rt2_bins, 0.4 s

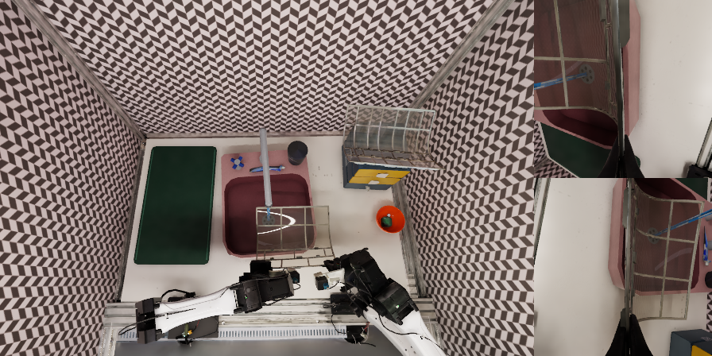R 135 -169 206, 36 52 -77, 88 10 47, 1. L 129 37 185, 43 -13 -89, -90 -4 -43, 1. Camera 89 27 1150, 35 0 -94, -1 -100 0

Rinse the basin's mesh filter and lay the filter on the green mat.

0 129 142 128 127 128 128 255 127 142 128 128 128 129 255
